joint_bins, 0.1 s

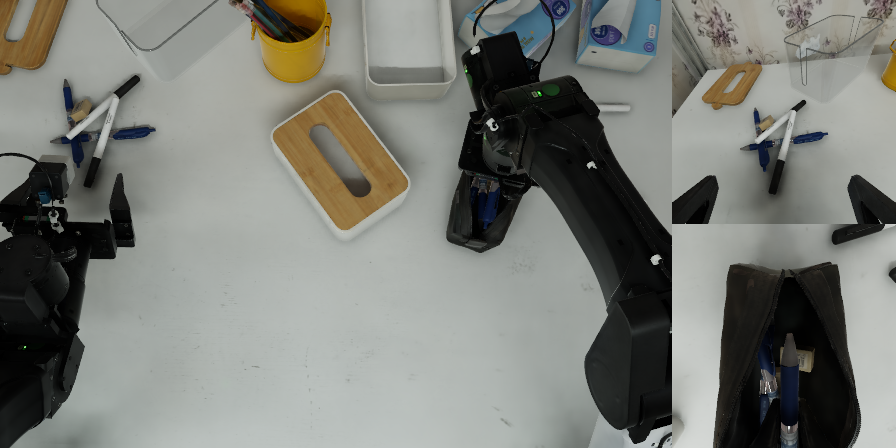R joints 15 123 99 -62 12 30, 423 -225 66, 13 -18 -97, -28 -95 14, 10. L joints -2 85 22 42 -5 6, 383 304 107, 93 5 -37, 0 -99 -13, 89. Camera 153 6 868, 23 -2 -97, 0 -100 2

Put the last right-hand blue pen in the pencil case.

128 128 123 133 127 127 13 128 128 128 128 128 128 255
